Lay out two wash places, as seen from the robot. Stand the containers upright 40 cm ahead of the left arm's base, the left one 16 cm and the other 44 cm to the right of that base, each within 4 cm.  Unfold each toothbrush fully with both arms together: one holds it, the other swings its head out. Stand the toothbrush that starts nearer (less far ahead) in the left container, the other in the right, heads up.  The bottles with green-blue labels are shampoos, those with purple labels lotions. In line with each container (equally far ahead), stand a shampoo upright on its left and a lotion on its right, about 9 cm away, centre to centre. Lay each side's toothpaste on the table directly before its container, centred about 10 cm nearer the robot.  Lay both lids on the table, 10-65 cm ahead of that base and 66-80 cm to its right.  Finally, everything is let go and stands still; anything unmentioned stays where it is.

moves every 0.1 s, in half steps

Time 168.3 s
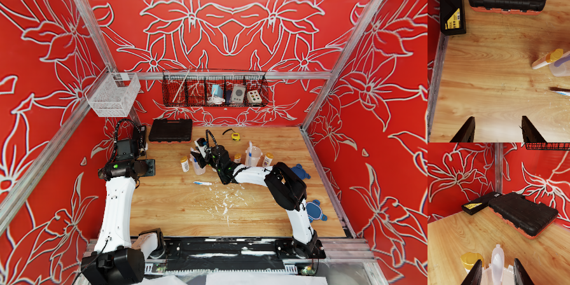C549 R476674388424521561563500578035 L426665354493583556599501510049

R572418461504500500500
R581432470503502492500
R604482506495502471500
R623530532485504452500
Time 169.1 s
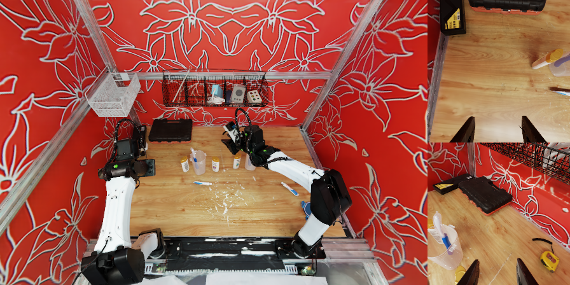C549 R518658396438541567568485572041 L426665354493583556599501510049

R660500483476494459505
R660510469474494461500
R659522453469492467505
R656526441467492471500
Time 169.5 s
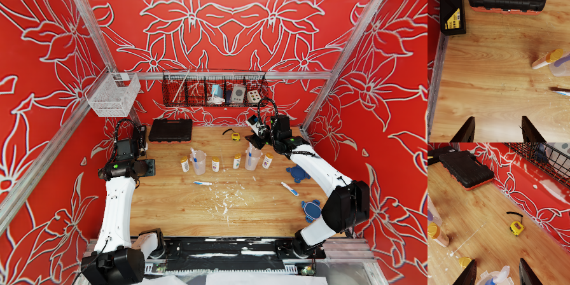C549 R547654396449556565568479571047 L426665354493583556599501510049

R650528428466490477500
R643528417468490483500
R631542414471488489500
R623556415474488496500
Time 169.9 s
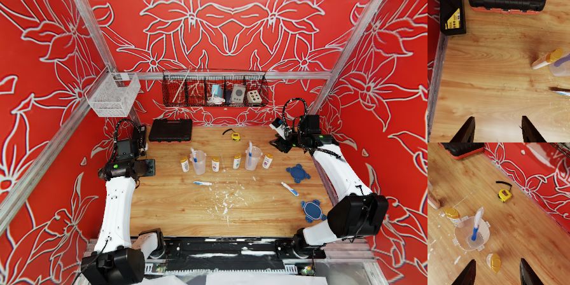C549 R571655389456567560568480571047 L426665354493583556599501510049

R602592417478490502500
R587628414475490506500
R567652414477492510500
R556652421485492513500
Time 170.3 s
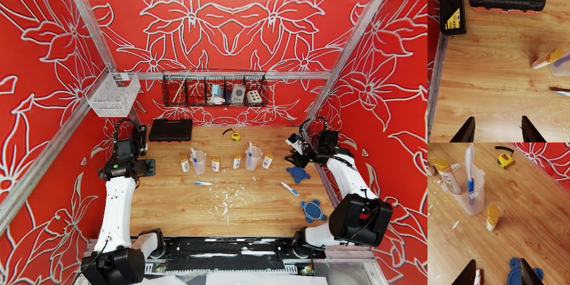C549 R593675376458574553570490571047 L426665354493583556599501510049

R542650420490494515500
R532648421496496516500
R515628425498498516500
R503610430501498514500
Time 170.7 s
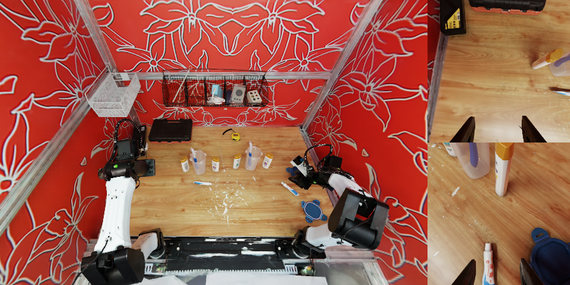C549 R601698362455575549573498568047 L426665354493583556599501510049

R494572459503498512500
R490546481501498510500
R488524497499496508500
R484518494497496510500
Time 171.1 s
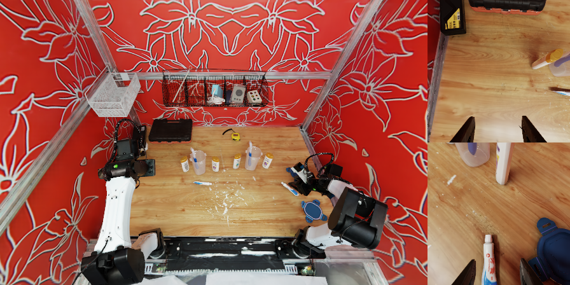C549 R602704360456573552574496568047 L426665354493583556599501510049

R481520488493496511500
R479520484491496513500
R479520484491496513500
R479520484491498513500
